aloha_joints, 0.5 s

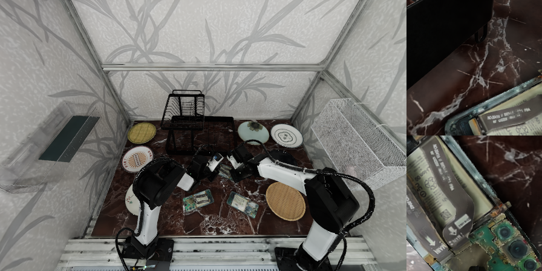R joints 36 109 69 -32 2 5, 334 -69 31, 27 16 -95, 50 -87 0, 0. L joints -31 117 44 43 15 9, 382 24 19, 58 -65 -49, -75 -66 0, 0. Camera -42 80 795, 64 4 -77, 6 -100 0
[-0.535, 2.049, 0.766, 0.752, 0.262, 0.158, 0.00, 0.624, 1.904, 1.209, -0.558, 0.035, 0.094, 0.00]

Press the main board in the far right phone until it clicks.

[-0.534, 2.055, 0.761, 0.727, 0.266, 0.154, 0.00, 0.644, 1.944, 1.228, -0.557, 0.110, 0.212, 0.00]
